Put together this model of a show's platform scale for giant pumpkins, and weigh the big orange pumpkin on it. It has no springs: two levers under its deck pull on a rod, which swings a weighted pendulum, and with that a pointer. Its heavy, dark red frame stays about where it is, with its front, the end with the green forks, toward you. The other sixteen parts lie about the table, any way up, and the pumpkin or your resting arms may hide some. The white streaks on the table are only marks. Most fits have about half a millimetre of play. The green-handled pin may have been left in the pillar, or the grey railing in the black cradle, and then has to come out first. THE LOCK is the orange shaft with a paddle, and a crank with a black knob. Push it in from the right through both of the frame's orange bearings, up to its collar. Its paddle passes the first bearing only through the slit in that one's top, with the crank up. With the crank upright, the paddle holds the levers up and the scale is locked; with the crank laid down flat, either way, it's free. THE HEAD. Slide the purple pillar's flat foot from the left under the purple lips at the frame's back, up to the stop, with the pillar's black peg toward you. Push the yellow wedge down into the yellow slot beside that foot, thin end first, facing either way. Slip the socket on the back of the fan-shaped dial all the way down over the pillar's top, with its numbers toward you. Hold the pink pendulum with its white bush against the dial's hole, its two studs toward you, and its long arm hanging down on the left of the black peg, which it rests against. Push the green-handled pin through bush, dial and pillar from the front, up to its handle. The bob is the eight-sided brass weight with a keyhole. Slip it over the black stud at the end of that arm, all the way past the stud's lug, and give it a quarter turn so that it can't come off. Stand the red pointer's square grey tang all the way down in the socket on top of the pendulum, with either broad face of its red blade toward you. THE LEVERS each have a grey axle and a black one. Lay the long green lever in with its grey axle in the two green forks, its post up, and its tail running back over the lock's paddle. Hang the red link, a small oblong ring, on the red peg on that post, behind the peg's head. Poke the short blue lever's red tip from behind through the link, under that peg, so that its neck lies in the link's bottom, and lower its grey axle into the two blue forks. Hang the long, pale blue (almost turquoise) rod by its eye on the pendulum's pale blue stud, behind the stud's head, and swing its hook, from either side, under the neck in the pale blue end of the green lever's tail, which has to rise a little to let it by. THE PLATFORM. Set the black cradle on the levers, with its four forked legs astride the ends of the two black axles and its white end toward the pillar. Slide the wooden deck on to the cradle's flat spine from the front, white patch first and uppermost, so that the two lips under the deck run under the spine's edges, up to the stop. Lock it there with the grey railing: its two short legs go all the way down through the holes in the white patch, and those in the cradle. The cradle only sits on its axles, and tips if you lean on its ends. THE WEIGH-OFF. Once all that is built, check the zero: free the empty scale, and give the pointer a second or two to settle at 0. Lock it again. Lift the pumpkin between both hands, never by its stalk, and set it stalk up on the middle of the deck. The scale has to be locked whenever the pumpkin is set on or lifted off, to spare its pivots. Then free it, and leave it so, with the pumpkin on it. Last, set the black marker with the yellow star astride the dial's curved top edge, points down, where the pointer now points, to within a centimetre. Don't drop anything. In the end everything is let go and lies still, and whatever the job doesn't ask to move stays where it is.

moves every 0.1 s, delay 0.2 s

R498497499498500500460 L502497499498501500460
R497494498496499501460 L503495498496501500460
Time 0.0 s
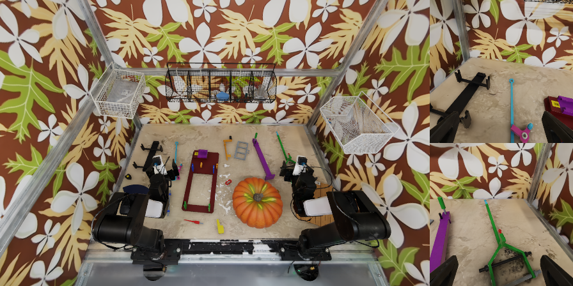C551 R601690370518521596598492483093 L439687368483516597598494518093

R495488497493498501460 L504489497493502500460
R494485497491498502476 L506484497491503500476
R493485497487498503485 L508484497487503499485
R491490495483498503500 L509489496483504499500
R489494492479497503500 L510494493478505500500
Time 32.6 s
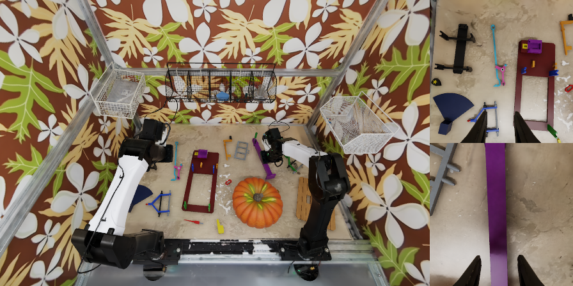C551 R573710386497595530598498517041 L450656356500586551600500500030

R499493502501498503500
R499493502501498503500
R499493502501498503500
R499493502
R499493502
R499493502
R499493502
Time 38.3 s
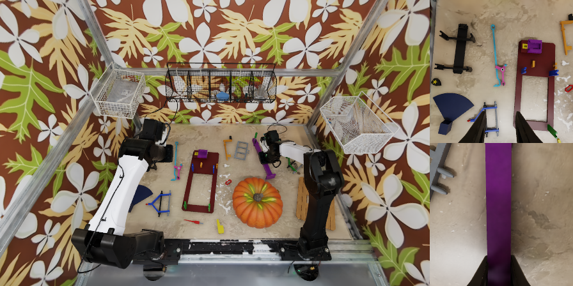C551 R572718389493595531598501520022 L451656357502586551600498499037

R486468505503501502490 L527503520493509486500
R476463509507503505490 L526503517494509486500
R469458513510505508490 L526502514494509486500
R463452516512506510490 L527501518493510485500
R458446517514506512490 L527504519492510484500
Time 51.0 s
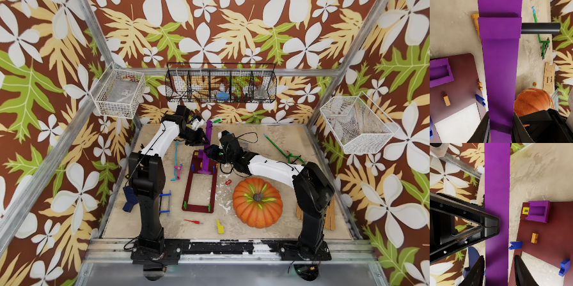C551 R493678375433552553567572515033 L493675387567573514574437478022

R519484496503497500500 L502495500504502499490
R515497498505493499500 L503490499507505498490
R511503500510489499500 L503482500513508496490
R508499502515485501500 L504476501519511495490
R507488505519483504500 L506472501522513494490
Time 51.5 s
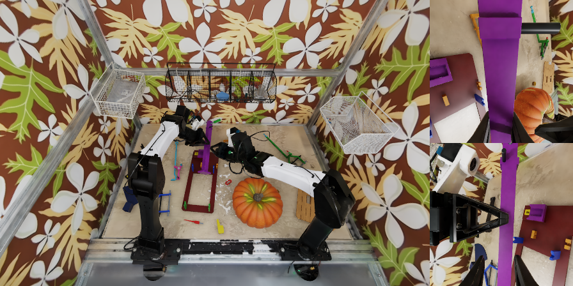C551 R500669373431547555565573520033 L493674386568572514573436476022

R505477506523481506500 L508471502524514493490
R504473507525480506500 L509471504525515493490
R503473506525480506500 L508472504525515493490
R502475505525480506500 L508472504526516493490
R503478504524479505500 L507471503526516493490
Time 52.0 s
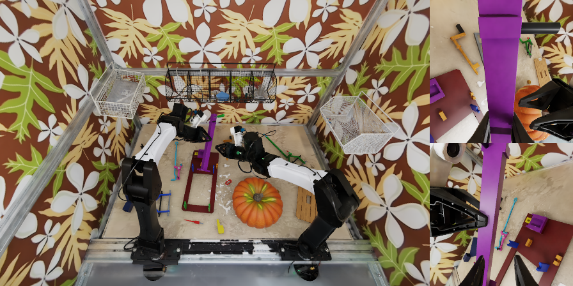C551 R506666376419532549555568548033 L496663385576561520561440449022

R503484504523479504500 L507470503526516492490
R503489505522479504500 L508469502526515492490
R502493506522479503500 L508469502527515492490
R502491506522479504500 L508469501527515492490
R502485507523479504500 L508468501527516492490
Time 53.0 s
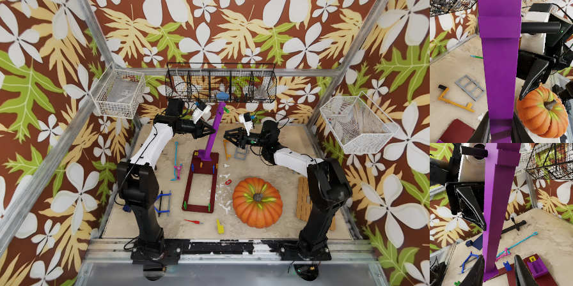C551 R513651383402500518517532593033 L502645384592536515527469409022

R504493506519481503500 L507471503524513493490
R503495505518483503500 L508481504519511494490
R499499503513486502500 L506495506512508496490
R495502502507489501500 L505502508507505498490
R492505501502493500500 L503505510505503499490
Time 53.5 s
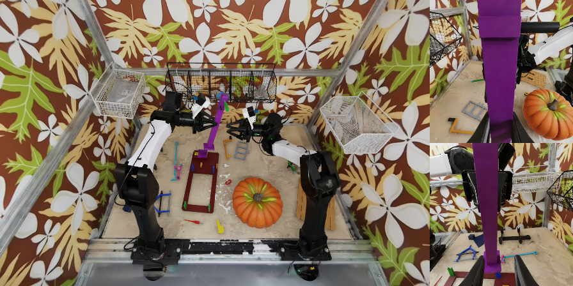C551 R514645385400493495495505600033 L504633382597524510512492401022

R490507503498496499500 L503506511504501500490
R489510505496498498500 L502506511503501500490
R487511506495499498500 L502506511
R485513506494499498500 L502506510
R486514507494500498500 L501504505
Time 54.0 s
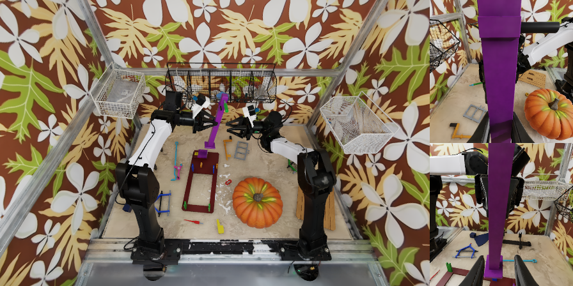C551 R513642384401492490490498599033 L504633383597523509510495401022

R489514509494501498500 L500500502
R492514511493501498500 L500498500
R494514511493502499500 L500498500
R494513511494502499500
R494514511494502499500
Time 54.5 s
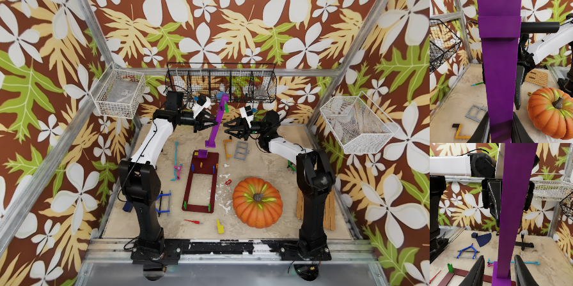C551 R511642383401493488488498599033 L505634385597523508510496401022

R494514511494502499500
R495513510494501499500
R497508507495501499500
R498502503497501499500
R500498501
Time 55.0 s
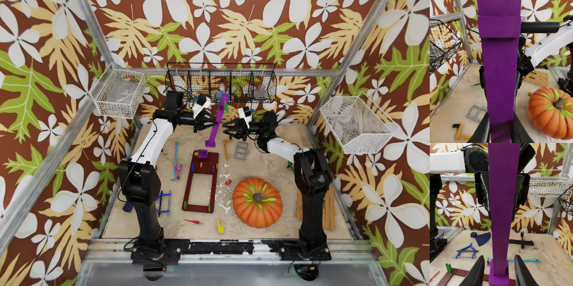C551 R510646386401493489489502599033 L505634385597523508510496401022

R500497499
R500496498
R501496498
R501495498
R501495498
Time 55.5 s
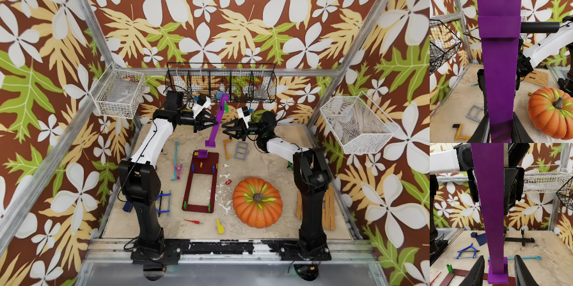C551 R509647386401494490490506599033 L505634385597523508510496401022

R501495498
R501495498
R501495498
R495494496
R490492494501499502500
R489492494
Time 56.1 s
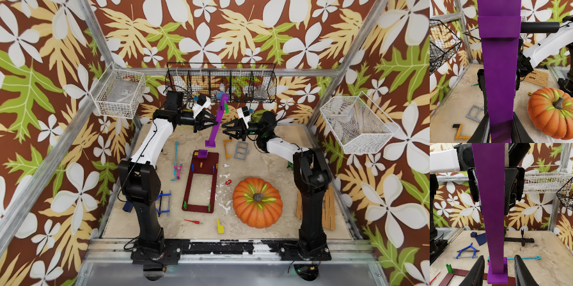C551 R509647386401494490490505599033 L505634385597523508510496401022

R489493495
R491495498
R492496501
R492497501
R491499501
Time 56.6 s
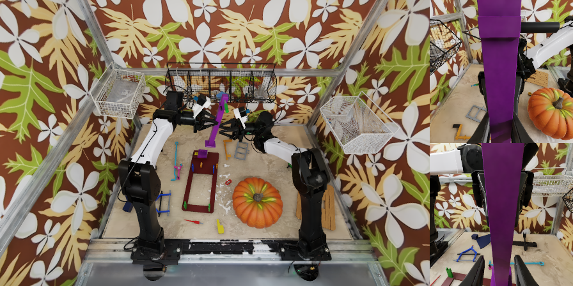C551 R505645384401493488488503599033 L505634385597523508510496401022

R490502502
R493503502
R496504503
R498506504
R499506504
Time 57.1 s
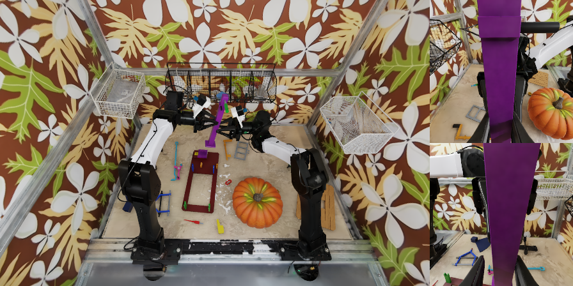C551 R502643383401492488488502599033 L505634385597523508510496401022

R499506504
R499506503
R499506503
R499506502
R499506502
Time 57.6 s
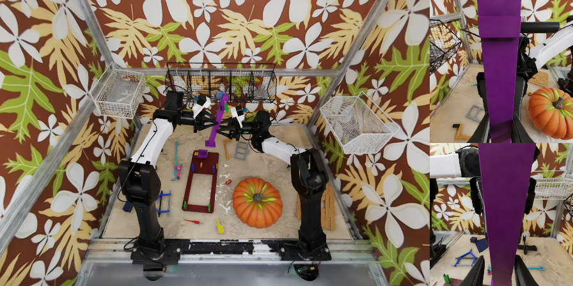C551 R502643384401492489489503599033 L505634385597523508510496401022

R500505502
R500505502
R500505501
R500503500
hold
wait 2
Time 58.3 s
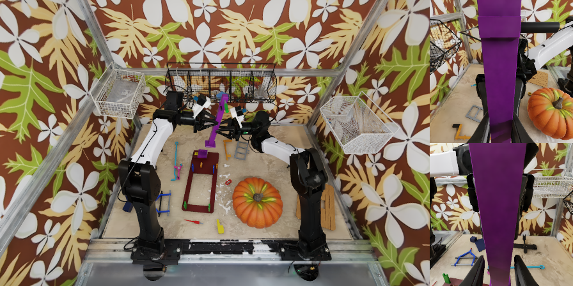C551 R502644384401492490489504599033 L505634385597523508510496401022

R500500500500500500466
R500500500500500500466
R500500500500500500479
R500500500500500500479
R500500500500500500479
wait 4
L500499500500500500514
L500500500500500500513
L500500500500500500511
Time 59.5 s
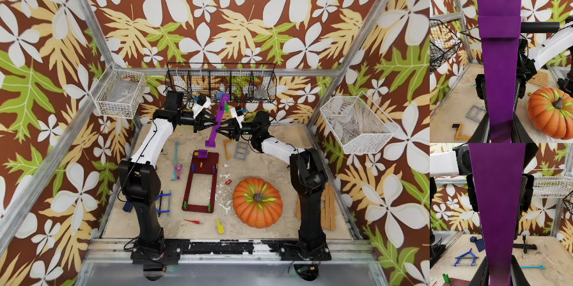C551 R502644384401492490489504599022 L505634385597523508509496401022

L500503501
R501498499 L500503501
R501497499 L500503501
R501498499 L500503501
R500498499 L500503501
R501498499 L500503501
R500498499 L499503501
R500498499 L499503501
R500498499 L500503501
R501498499 L500503501
R500498499 L500503501
R500498499 L499503501
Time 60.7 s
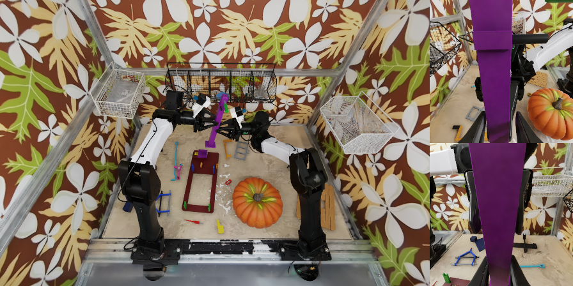C551 R502645384401493490489505599022 L505633385597522508509497400033

R500498499 L500502500
R500498499
R500498499
hold
hold
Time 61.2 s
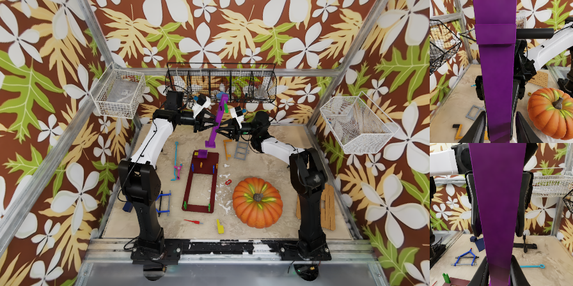C551 R502645384401492490489504599022 L505634385597523508509496401033

L487497500
L474495499
L467494498
L466494498
L473507496499502499500
L477520495497503499500
L483524495495503498500
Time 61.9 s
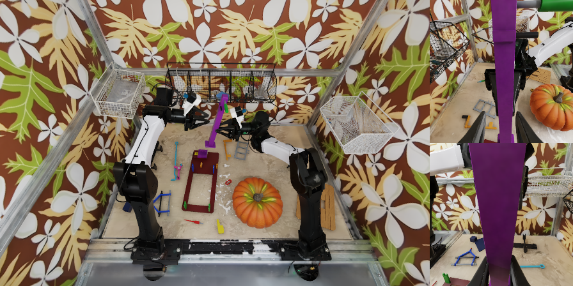C551 R502645384401493490489504599022 L493631385596524513513499401033

L487525496494503497500
L491524497489500496500
L493521497485498496500
L493518498481495495500
L492510498481494495500
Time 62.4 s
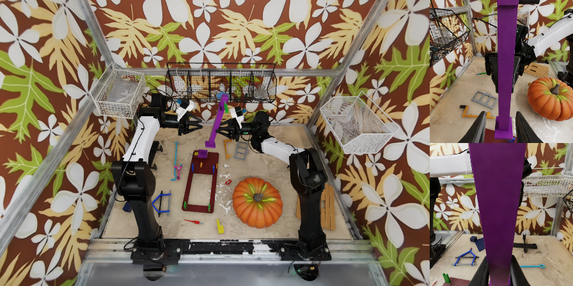C551 R502645384401493490489504599022 L488642384596525511514489402033

L490506497480492495500
L490503497480492495500
L489504496479491495500
L489506497479491496500
R491508504500502499490 L488509497479491496500
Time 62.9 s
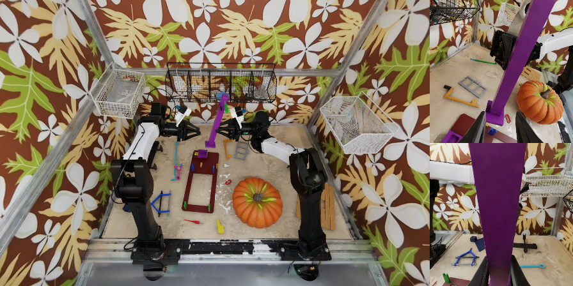C551 R502645384401493490489504599022 L484650383596526514523461411033

R483518508500503499490 L487511498479490496500
R474528513499505498490 L487510498480491497500
R469537518499506497490 L488508499483492498500
R468545525497507495490 L489505500486493498500
R468550528497508494490 L489508498485493498500
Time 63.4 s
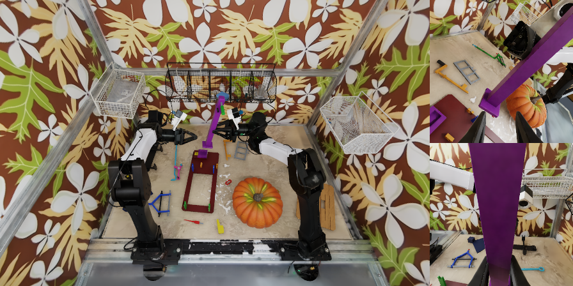C551 R496647384401492491491501600022 L480657382595527517531437429033

R469550528497509493490 L489510498485493498500
R469548526499508493490 L489509498485493498500
R468547525499508492490 L489508498486493498500
R468548524500507492490 L488509498486493498500
R468550524500507491490 L488509499486494498500
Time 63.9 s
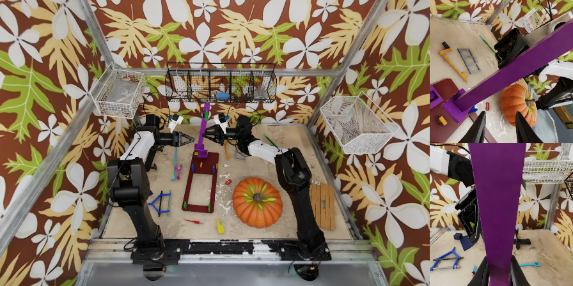C551 R484660391400499499499502600022 L476663381594529520535423447033

R469551523500506490490 L487510499485493498500
R469552522500506489490 L487513498483493498500
R473549519499505490490 L488516498482494498500
R478548517499504490490 L486520498479493498500
R482547515499504491490 L483524498476492497500
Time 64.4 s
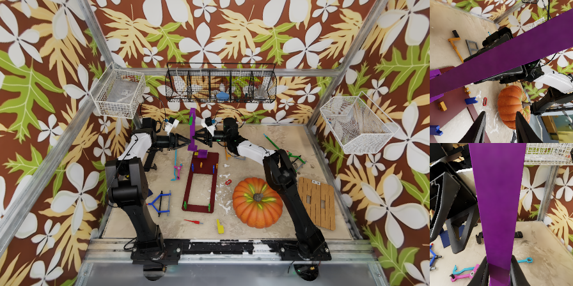C551 R471672398401508507507499600022 L471666381592531523538415463033

R494543513499503493490 L480529498473491497500
R505540510499502495490 L479530498471490496500
R508531507499500497490 L480530497471490496500
R506526504 L480528497471490496500
R504521503 L479527498471491496500
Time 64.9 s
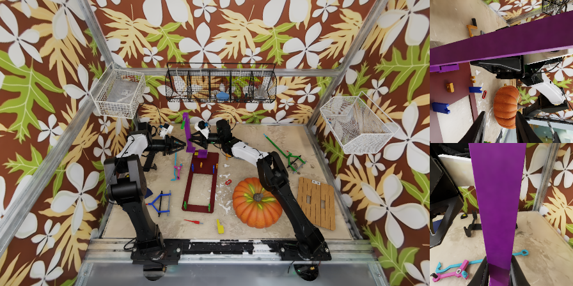C551 R468682400402515511511498599022 L464674381590535524538408491033

R504520503 L478526498470491496500
R503520503 L477524499471491496500
R504519503 L477521499472490496500
R503518503 L477519498472490496500
R502515501 L477519499471490496500
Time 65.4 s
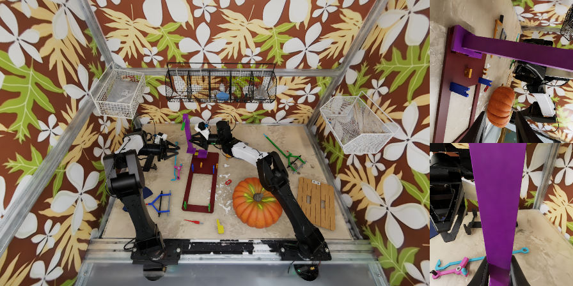C551 R468683401402515511511498599022 L455684381589540524534409524033

R500508499 L476519500471491496500
R498499497 L477518499472491496500
R498494497 L484514497477493496500
R498494498 L487511495479494496500
R499495499 L489508496481495496500
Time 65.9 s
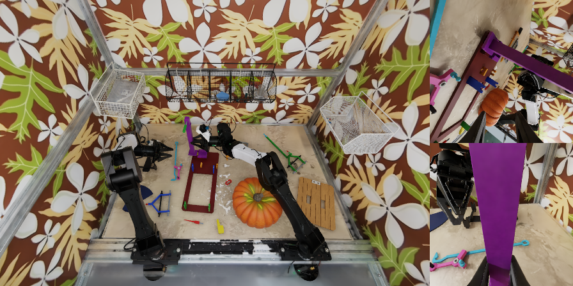C551 R469688402402516510510500599022 L446690383587544523527419551033

R499495500 L488508498482495497500
R499496500 L489508497483496497500
R500496500 L493506495486497497500
R500496501 L495506495488498497500
R500496501 L494506495489498496500
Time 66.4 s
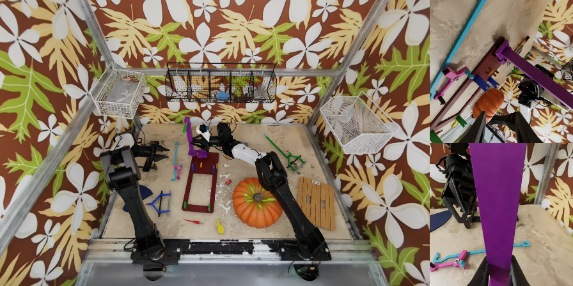C551 R469688401402516510510499600022 L442692384586546522524426563033

R500496500 L492506497489497496500
R500496501 L491507497489497497500
R500496501 L495505496490498497500
R500496501 L498503496492499497500
R500497500 L500502496493499497500
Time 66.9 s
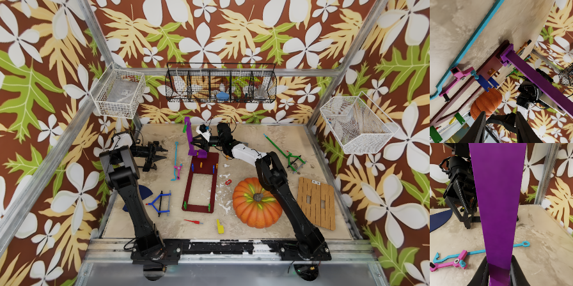C551 R469688401402516510510499600022 L439693384586547521522430568033

R500496501 L500503496493499497500
R500497500 L500503496493500497500
R500497501 L500503496494500497500
R500497500 L500503496495500497500
R500497500 L500501496496500498500
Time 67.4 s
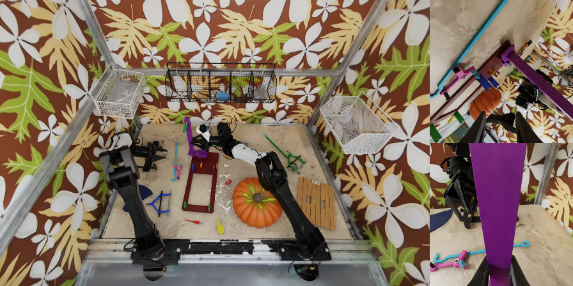C551 R469688401402516510510499600022 L439694384586547520521432570033

R500498500 L500499498
R500498500
R500498500
R500498500
R500498500
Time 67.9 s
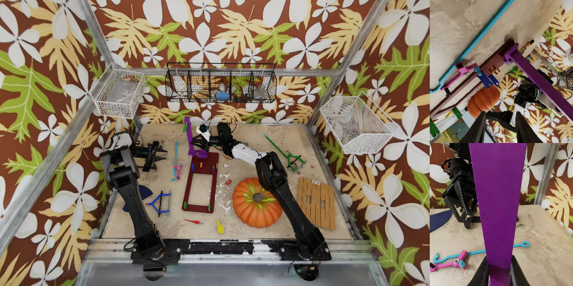C551 R469688401402516510510499600022 L439694383587546518519434573033

R500498501
R500498501
R500498500
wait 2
R501499500
R501501500
R501502500
R501503499500499500490
R501504499
R501505498500498500490
R501505498
R501505498
R501505497
R501505497
R501505498
R501505498
R501505499
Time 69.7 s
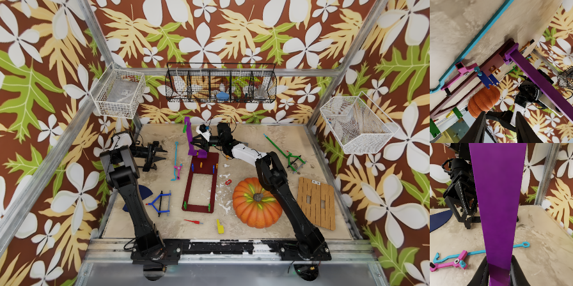C551 R469687401402516509509499600022 L439694383587546518520434573033

R501505500
R501505500
R500506500
R500506500
R500506500
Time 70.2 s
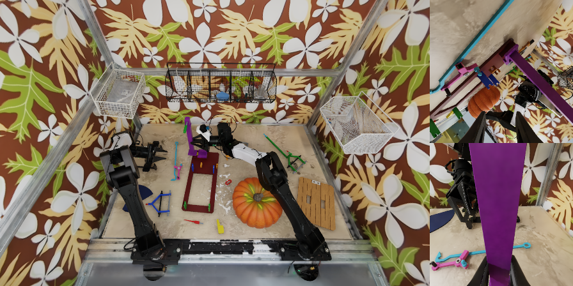C551 R469687401401515508508498600022 L439694383587546518520434572033

R500506500
R500506500
R499507498
R497507497
R498507497
R498506498
R499505499
R499505500499502499490
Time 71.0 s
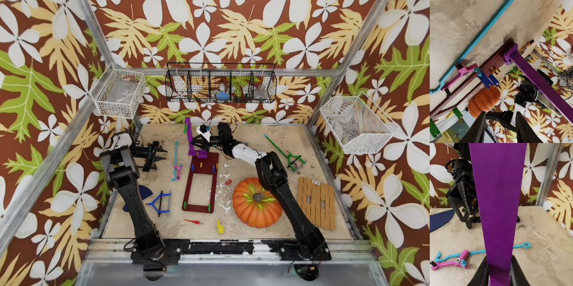C551 R470688401401515508508498600022 L439694383587546518520434572033

R499504499
R499504500
hold
hold
hold
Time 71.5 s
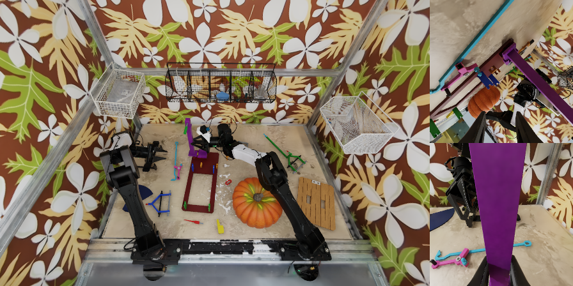C551 R470689401402515508508499600022 L439694383587546518520434572033

R503501503
R506501504
R506502504
R505502502
R505502501
